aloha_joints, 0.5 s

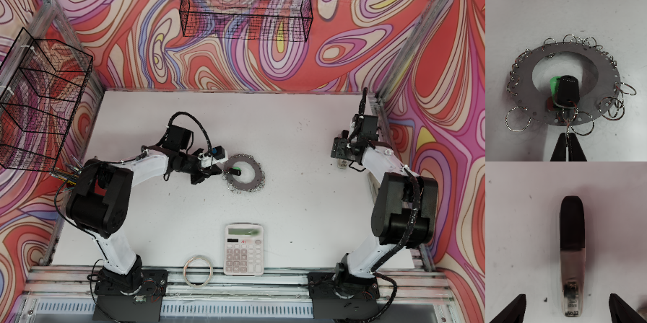R joints -7 99 62 -18 2 3, 422 -363 77, 54 -10 -84, -19 -98 -1, 72. L joints -19 104 58 -14 40 52, 339 73 64, 14 -73 -66, -99 -16 -3, 1. Camera -123 -5 932, 50 0 -87, 1 -100 1
[-0.324, 1.816, 1.006, -0.245, 0.701, 0.914, 0.02, -0.114, 1.736, 1.080, -0.317, 0.031, 0.046, 0.79]

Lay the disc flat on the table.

[-0.317, 1.871, 1.002, -0.277, 0.649, 0.944, 0.00, -0.114, 1.736, 1.080, -0.317, 0.031, 0.046, 0.79]
